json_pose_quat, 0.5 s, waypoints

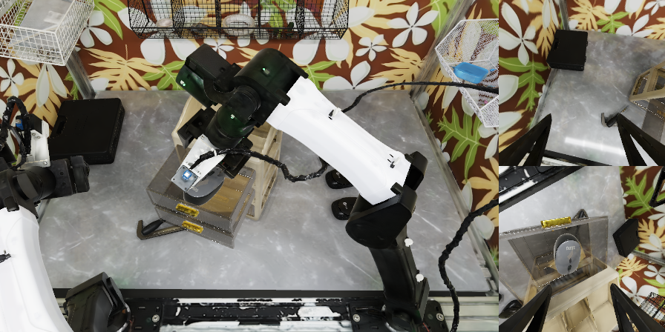R 227 98 282, 18 41 -89, 47 76 45, 77. L 222 388 241, 71 12 -69, 17 -99 0, 91. Camera -149 17 761, 60 0 -80, 0 -100 0
{"right": {"position": [0.227, 0.098, 0.282], "rotation": [0.035, 0.258, 0.938, 0.229], "gripper": 0.077}, "left": {"position": [0.222, 0.388, 0.241], "rotation": [0.033, -0.916, -0.079, -0.392], "gripper": 0.091}}

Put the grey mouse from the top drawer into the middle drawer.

{"right": {"position": [0.225, 0.101, 0.279], "rotation": [0.022, 0.260, 0.937, 0.230], "gripper": 0.078}, "left": {"position": [0.231, 0.388, 0.242], "rotation": [0.026, -0.907, -0.058, -0.416], "gripper": 0.092}}
